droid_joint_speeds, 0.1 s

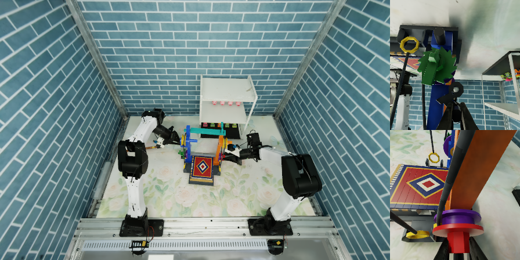R joints 7 101 54 -16 -56 -66, 338 -120 84, 15 86 -50, 99 -10 12, 24. L joints -7 123 110 -78 46 -94, 395 137 144, -10 -71 -70, 99 -7 -7, 11. Camera -122 58 892, 63 -1 -78, -1 -100 0

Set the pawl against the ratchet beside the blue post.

[0.00, 0.00, 0.00, 0.00, 0.00, 0.00, 1.00, -0.06, -0.02, -0.04, 0.08, 0.01, -0.09, 1.00]
